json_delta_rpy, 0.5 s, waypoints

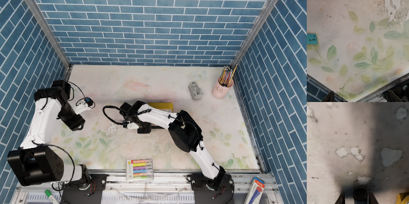R 278 7 16, 13 -24 -96, 99 -1 14, 27. L 236 346 160, 0 0 -100, -65 -76 0, 63. Camera -98 -5 909, 52 -2 -85, 0 -100 2

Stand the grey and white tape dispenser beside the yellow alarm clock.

{"right": {"position": {"x": -1.2, "y": -2.2, "z": 2.8}, "rotation": {"roll": -0.3, "pitch": 0.7, "yaw": -0.2}}, "left": {"position": {"x": -0.9, "y": 0.1, "z": 0.0}, "rotation": {"roll": -0.1, "pitch": 0.3, "yaw": -0.1}, "grip": 0.70}}
